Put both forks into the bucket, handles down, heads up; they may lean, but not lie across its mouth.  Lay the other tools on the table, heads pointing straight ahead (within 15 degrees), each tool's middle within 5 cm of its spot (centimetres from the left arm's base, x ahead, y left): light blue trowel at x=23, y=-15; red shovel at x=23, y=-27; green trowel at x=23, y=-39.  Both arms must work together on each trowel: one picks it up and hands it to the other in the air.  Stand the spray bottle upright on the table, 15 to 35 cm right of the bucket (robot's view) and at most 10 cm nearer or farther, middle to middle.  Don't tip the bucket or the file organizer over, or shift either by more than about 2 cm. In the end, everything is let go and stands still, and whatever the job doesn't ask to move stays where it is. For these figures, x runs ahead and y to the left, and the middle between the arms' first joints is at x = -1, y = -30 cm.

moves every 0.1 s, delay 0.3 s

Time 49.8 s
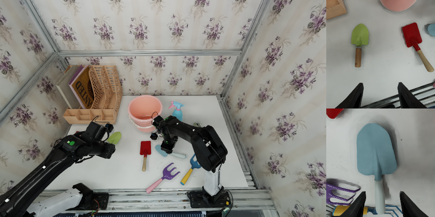C550 R511708346511599497542498591054 L431678333512591539594501467056

R506514489495498496500 L499502496500505498500
R505513490496498496500 L498501496500505498500
R506513489495498496500 L497501496500504497500
R506514488495499495500 L496500496501504497500
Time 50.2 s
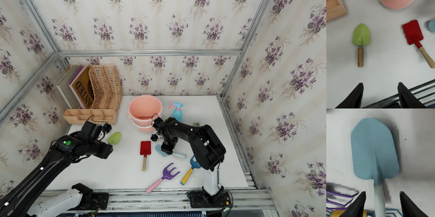C550 R511712345512599496542498591054 L428677333513591538593502463056

R506515488495499495500 L497500496501504497500
R506511489495499496500 L500501496500504497500
R506508488495498496500 L502502496500504497500
R506505488495499496500 L503502497500503497500
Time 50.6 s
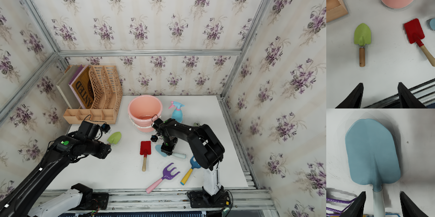C550 R511715346512599496541498591054 L426677333514591538592502462056

R507505488495499496500 L503502497500503497500
R507505487495499496500 L503502497500502498500
R507505487495499496500 L503501498
R506504488495499496500 L502499499
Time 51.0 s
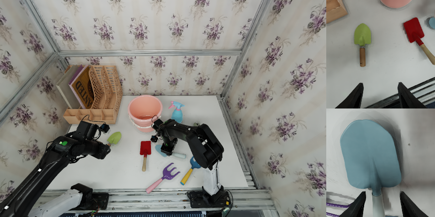C550 R511716346512599497541498591054 L426677332515591538592502460056

R505502491496499497500 L502499500
R504501494497499497500
R503500496
R501500498
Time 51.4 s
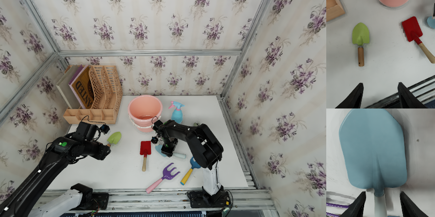C550 R512717344514599494541499591054 L426677331517591538591500459056

hold
hold
hold
R499499502
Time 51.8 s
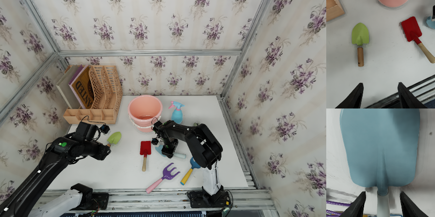C550 R513717342516598492540501591054 L426677331517591537591500459056

R499499502
R499499502
R499499501
R499499502
R499499501
R499499501
R499499502
R499499501
R499499501
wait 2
R499500501501500501460
R499500501500500501460
R499500501500500501466
R499500501500500501482
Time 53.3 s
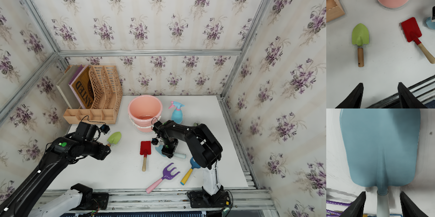C550 R513717343517598492540501592044 L427677332517591538591500459056

R499500501501500501482
R499500501501500501482
R500488500
R500476500
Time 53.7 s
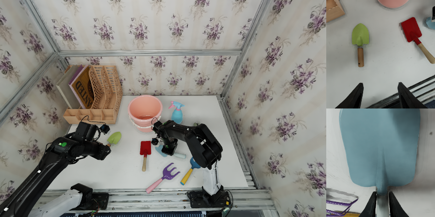C550 R513717343517598492540501592019 L427677332517591538591500459056

R499462496501503501490 L503499497501499499500
R498450492501505501490 L507498494502499499500
R499450487501506501490 L508498492503499498500
R496463473500513500490 L513495486505497498500
R495478461499520499490 L517494481507494497500
R492487457498525500490 L524492476509493496500
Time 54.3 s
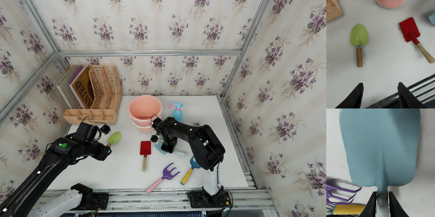C550 R511708343515599494541499591019 L428677331518591538590500457056

R492491458498529501490 L523491474510489495500
R492492465499531501490 L522492476510486495500
R490491471500532501490 L521494478511483496500
R493493479500524501490 L507497489508482497500
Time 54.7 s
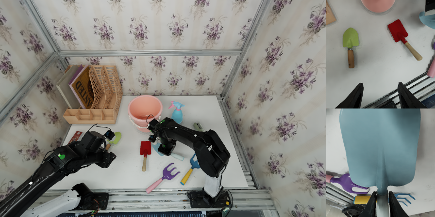C550 R508701335514599494553498585019 L437675323523587544588500453056

R494493484500524501490 L508498493509481497500
R493492487500526501490 L511496494511480496500
R495492489500521501490 L511496493510486498500
R492490492500522502490 L515495494511485496500
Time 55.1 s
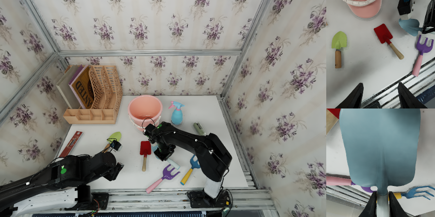C550 R504700328511599492572498570019 L447673313526582552589500455056

R489488496501524502490 L519492496514484494500
R490488498501519502490 L516489496512489493500
R488489500501521502490 L520491497513489493500
R488491500501523502490 L523493498514488492500
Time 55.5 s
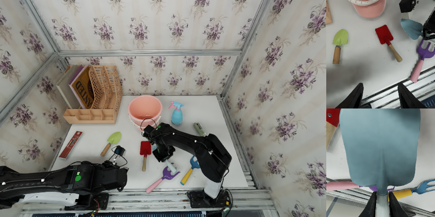C550 R502700326510599490584497554019 L453676308520578559593503463056

R491493499500519501490 L521493498512491494500
R489494500500520500490 L525496498513491494500
R487494500500523500490 L527496499514491492500
R490496500499519500490 L523494499513493493500
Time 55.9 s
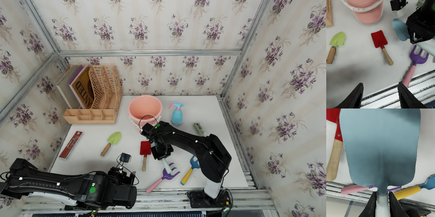C550 R499697327505599491593498537019 L462677304519571567595503469056

R490495500499520500490 L525498499512494494500
R491495500499519500490 L523497502512494493500
R490496501500519500490 L525498501512494494500
R490496500500518500490 L522499501512495495500
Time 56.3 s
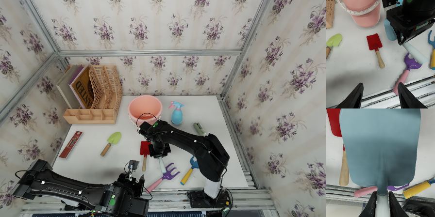C550 R495695328502600491598499521019 L470680302517564575597503475056

R491497500500517500490 L519497502510496496500
R492497501500515500490 L516496503510497496500
R494497501500514500490 L513495503509498497500
R495497500499511500490 L509495503508498498500
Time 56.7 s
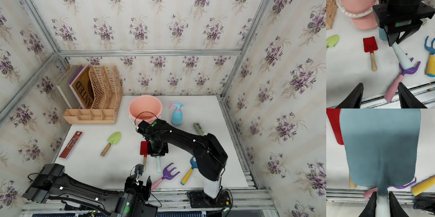C550 R492694329500600492600500505019 L477683301515558580598501480056

R495498499499510500490 L508495502507499499500
R495498499499509500490 L508495502507499500500
R495498499499509499490 L509495502507499500500
R495498499500509499490 L509496502507499500500
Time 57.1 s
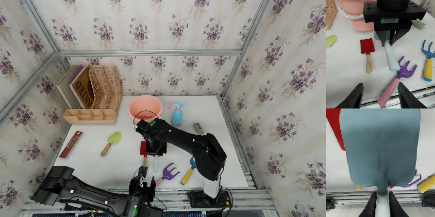C550 R490693330499600492600501494019 L481684301515554583599499483056

R496499499500507500490 L505495502506500501500
R498500499500505499490 L502494502506500501500
R499500499500503499490 L501492502505500501500
L500492502505500501500
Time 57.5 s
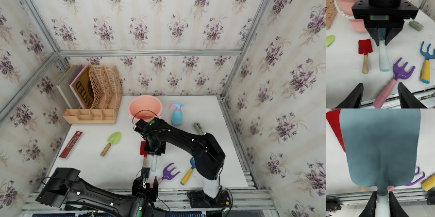C550 R489692330498600492599501487019 L484685301515552584599498484056

L500493502505500502500
L500493502505500502500
L499494502505500502500
L497496502503500503500
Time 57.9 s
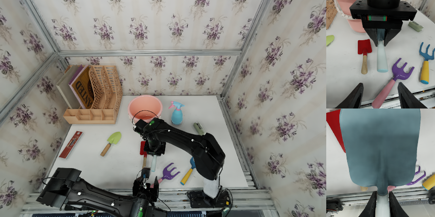C550 R489692330498600492599501485019 L484685301515552584599497484056

L497498502502500502500
L498499501
hold
hold
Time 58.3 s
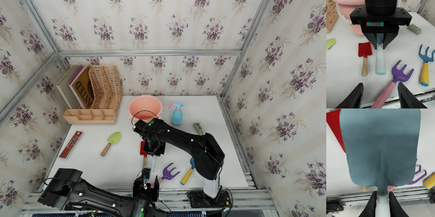C550 R488692330498600492599500484019 L484684302515548586599498484056

hold
hold
L502504506
L503507512
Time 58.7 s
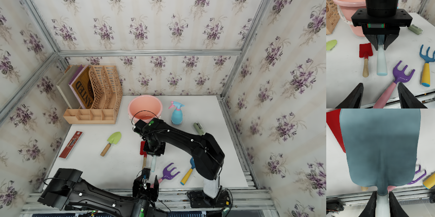C550 R489692329499600492599500484019 L484683302514548587599499484056

L505512521
L505515530
L506514531
L510510527500502498500
L510505520500503497500
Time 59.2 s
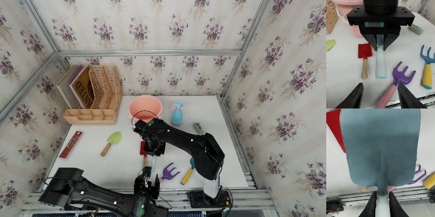C550 R489692330499600492599500484019 L485686305513548587599500485056

L510502515500503496500
L507499509499503496500
L505497505499502496500
L503496503499501496500
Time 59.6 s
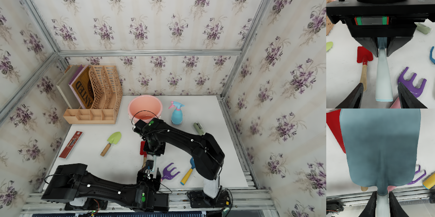C550 R489692330499600492599500484019 L486691313512548587599502485056

L501497502499501497500
L500497502499501497460
L499497502499500497460
L499497502499500498462
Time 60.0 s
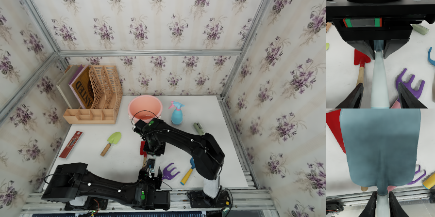C550 R489692330499600492599500484019 L487691314514547587599502483056

L500498502499500498476
L500499502499500498476
L500499502499499498476
hold
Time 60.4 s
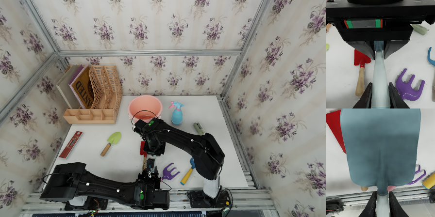C550 R489692330499600493599500483019 L487690315515547587598502482024

hold
R501501500499499500534
R501500499499499500534
R501500499499500500527
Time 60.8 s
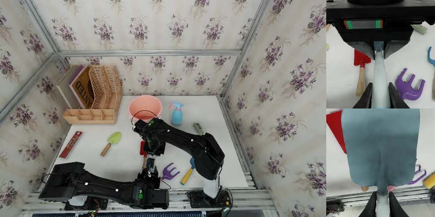C550 R488692330499600493599500483019 L487690315515548586598502482024

L503499497
L503499496
L503499496
L503498497
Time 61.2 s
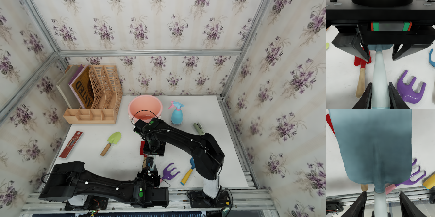C550 R488692330499600493599500484051 L486691316514548587599500484024

R500492502 L502499498
R501483504 L502500498
R503471507500502501500
R507463508500504501500
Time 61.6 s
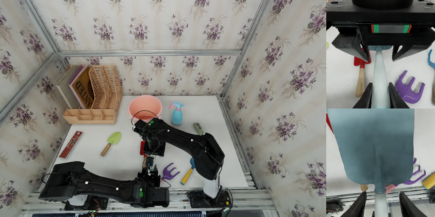C550 R489692330499600492599500484051 L487690316514548587599499484024

R517480501498511500508 L491503498500499501490
R523499493497516500508 L481506497499497501490
R527513486497519500511 L468511494498495501490
R523514486499521502507 L455515493497493502490
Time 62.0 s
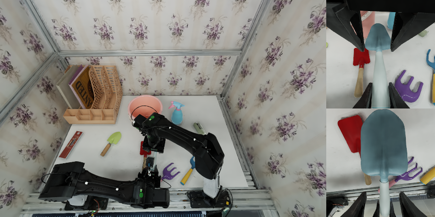C550 R488684332497600493598502482053 L487690315515548586599498484024

R512506495502517505500 L458513495497493502490
R507505498503516506506 L456513497497492502490
R507506499503516506506 L453514499496491501490
R510509497502517505500 L447517500496491502490
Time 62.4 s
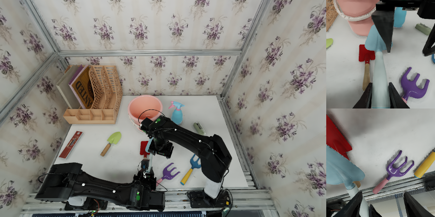C550 R498689327501599487594495467065 L480692313512549586599498487024

R511509496502518504507 L445517505496491503490
R510510497502518505507 L446515510496490503490
R510510496502517505500 L447515513496490503490
R511511496502518505506 L449517519496490503490
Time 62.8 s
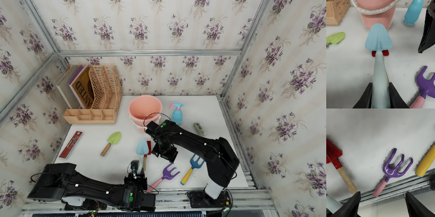C550 R502693324498599487589496455072 L468695313506552585600497495024

R510510497503518505506 L454519520496491503490
R509509498503517504500 L463519518496493503490
R505505500503513504500 L477515512497497503490
R504505501503512504506 L488518506498500503490
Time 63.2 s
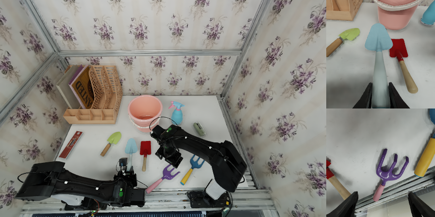C550 R507698321495599487581496442080 L454699317498554584600496505024

R504505501502511504506 L493521502498501503490
R506506500502511503500 L493523501498500503490
R505504500502510503500 L492522501498500503490
R504503500502509503500 L492520501498499503490
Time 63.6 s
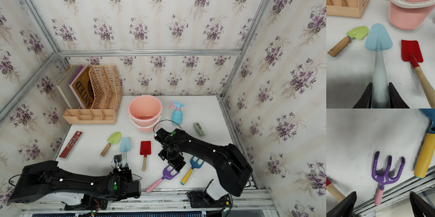C550 R510701319493599488574497433085 L448702321494556583599496509024

R502501501502507503500 L492516501499499503490
R503501501502507503500 L492516501499499504490
R504502500502507503500 L490516501499499504490
R505503499502508503500 L489517501499499504490
